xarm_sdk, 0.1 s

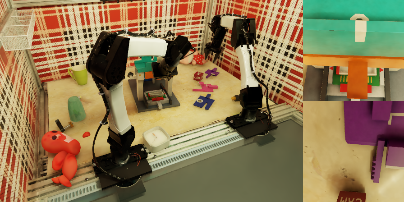R 452 -407 108, 9 17 -98, -85 -49 -17, 48. L 237 37 198, 71 -8 -70, -13 -99 -1, 30. Camera -517 394 640, 75 -32 -58, -39 -92 0
right.set_servo_cartesian([452.4, -406.8, 108.1, -170.3, 5.8, -59.0])
right.set_gripper_position(442)
left.set_servo_cartesian([236.5, 37.5, 197.8, -178.9, -45.9, -8.3])
left.set_gripper_position(276)

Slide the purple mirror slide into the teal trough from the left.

right.set_servo_cartesian([452.1, -430.4, 94.8, -176.3, 3.6, -59.9])
right.set_gripper_position(444)
left.set_servo_cartesian([238.0, 36.0, 199.7, -179.2, -46.4, -7.9])
left.set_gripper_position(272)
